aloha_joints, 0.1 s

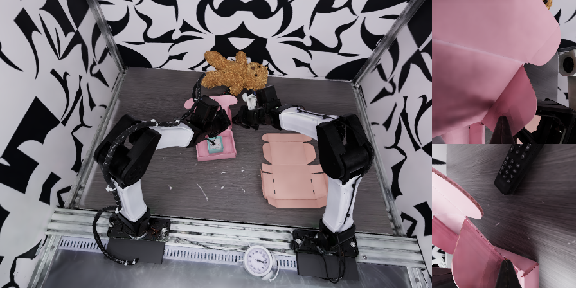R joints 28 119 79 -9 -31 37, 418 12 77, 26 71 -66, 14 -70 -70, 0. L joints -32 104 55 14 7 -59, 404 35 91, 61 -52 -60, 14 -67 73, 0. Camera -120 46 840, 49 3 -87, 8 -100 1
[-0.555, 1.816, 0.964, 0.242, 0.125, -1.037, 0.00, 0.486, 2.073, 1.373, -0.151, -0.533, 0.654, 0.00]

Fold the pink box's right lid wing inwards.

[-0.541, 1.701, 0.803, 0.291, 0.139, -1.024, 0.00, 0.486, 2.073, 1.373, -0.151, -0.533, 0.654, 0.00]
